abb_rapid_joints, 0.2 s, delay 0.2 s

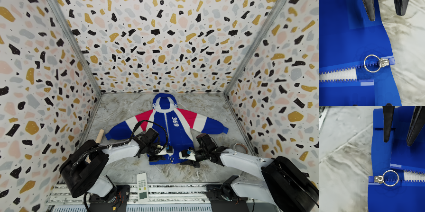R joints 29 77 22 -7 -48 -52, 147 -82 49, -7 80 -60, 100 9 0, 27. L joints -43 91 40 -14 32 45, 173 22 47, -8 -65 -76, -99 11 2, 23. Camera -62 59 790, 65 -1 -76, -1 -100 1
T_ROB_R: MoveAbsJ [28.7,76.9,21.9,-7.2,-47.8,-52.2], vmax, fine, tool0;
T_ROB_R: g_MoveTo 26.6;
T_ROB_L: MoveAbsJ [-43.2,90.6,40.4,-14.3,31.9,45.4], vmax, fine, tool0;
T_ROB_L: g_MoveTo 22.8;

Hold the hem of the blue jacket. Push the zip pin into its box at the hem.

T_ROB_R: MoveAbsJ [28.6,78.1,19.9,-3.6,-45.8,-51.3], vmax, fine, tool0;
T_ROB_R: g_MoveTo 26.1;
T_ROB_L: MoveAbsJ [-43.1,91.1,38.5,-11.5,30.5,44.8], vmax, fine, tool0;
T_ROB_L: g_MoveTo 22.0;
